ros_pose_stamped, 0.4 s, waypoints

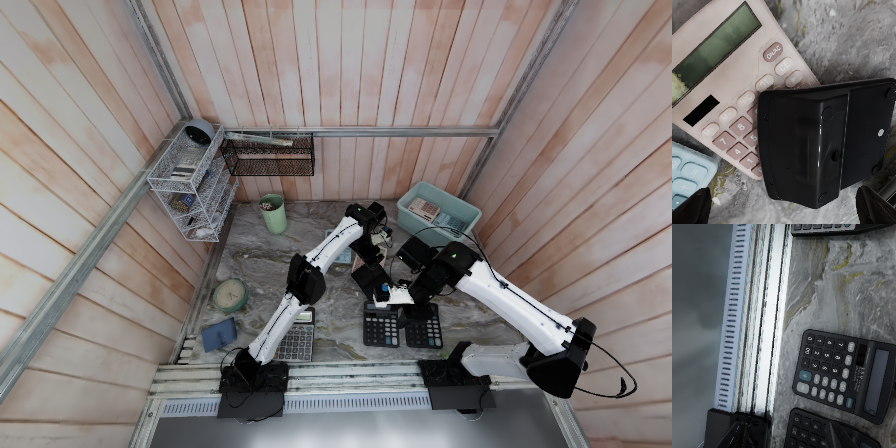R 106 -107 218, -26 42 -87, 97 11 -23, 45. L 359 -62 100, -2 -19 -98, -85 -51 12, 86. Camera -120 66 893, 63 -2 -78, -3 -100 0
right_pose: {position: {x: 0.1061, y: -0.1072, z: 0.2181}, orientation: {x: -0.665, y: -0.702, z: -0.067, w: 0.247}}
right_gripper: {position: 0.0448}
left_pose: {position: {x: 0.3591, y: -0.0616, z: 0.1002}, orientation: {x: 0.868, y: -0.486, z: 0.037, w: 0.091}}
left_gripper: {position: 0.0862}

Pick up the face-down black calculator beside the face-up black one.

right_pose: {position: {x: 0.1192, y: -0.0276, z: 0.2115}, orientation: {x: -0.591, y: -0.783, z: -0.143, w: 0.134}}
right_gripper: {position: 0.0449}
left_pose: {position: {x: 0.3530, y: -0.0568, z: 0.0945}, orientation: {x: 0.869, y: -0.487, z: 0.010, w: 0.091}}
left_gripper: {position: 0.0868}
